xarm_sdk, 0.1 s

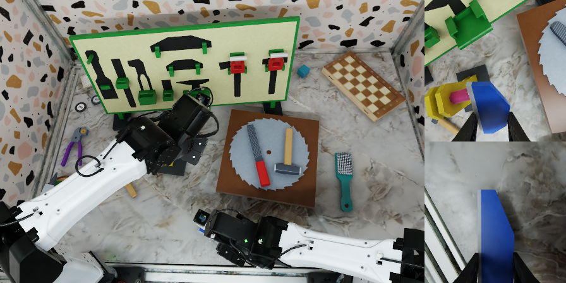R 107 -10 54, 17 32 -93, 90 -45 1, 39. L 318 85 191, 50 -7 -86, -41 -90 -17, 33. Camera -13 -21 860, 44 7 -90, 3 -100 -6
right.set_servo_cartesian([107.1, -9.6, 54.4, 179.5, -20.9, 63.7])
right.set_gripper_position(361)
left.set_servo_cartesian([317.6, 85.3, 190.9, -168.9, -28.5, -29.8])
left.set_gripper_position(305)

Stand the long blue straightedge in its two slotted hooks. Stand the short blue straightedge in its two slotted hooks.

right.set_gripper_position(0)
left.set_servo_cartesian([376.0, 68.6, 224.5, -190.0, -41.6, 4.2])
left.set_gripper_position(1)
